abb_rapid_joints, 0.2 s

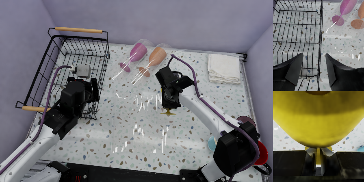R joints 28 99 79 -58 12 30, 301 -158 101, 27 -8 -96, -7 -100 6, 8. L joints -27 67 51 -12 -22 -11, 347 192 204, 89 -3 -45, -4 -100 -1, 55. Camera 5 -14 867, 44 1 -90, 1 -100 0
T_ROB_R: MoveAbsJ [27.9,99.0,78.9,-57.7,11.5,30.2], vmax, fine, tool0;
T_ROB_R: g_MoveTo 8.5;
T_ROB_L: MoveAbsJ [-27.1,67.3,50.8,-12.2,-22.1,-11.3], vmax, fine, tool0;
T_ROB_L: g_MoveTo 55.5;

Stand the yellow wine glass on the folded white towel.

T_ROB_R: MoveAbsJ [24.2,94.2,75.0,-47.8,15.5,24.7], vmax, fine, tool0;
T_ROB_R: g_MoveTo 0.0;
T_ROB_L: g_MoveTo 56.0;
